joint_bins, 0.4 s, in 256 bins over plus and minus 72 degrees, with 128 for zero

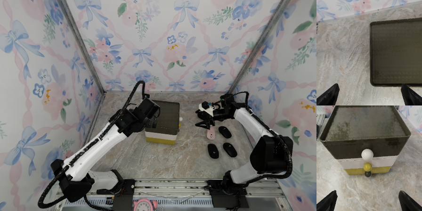R joints 1 91 74 -54 -56 -68, 327 -158 210, 15 83 -53, 98 -19 -1, 91. L joints -45 73 85 -67 -29 -25, 272 153 302, 69 -1 -73, -13 -99 -11, 91. Camera -112 85 859, 64 -1 -77, 0 -100 1

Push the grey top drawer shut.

128 128 128 128 128 128 255 128 128 128 128 128 128 254
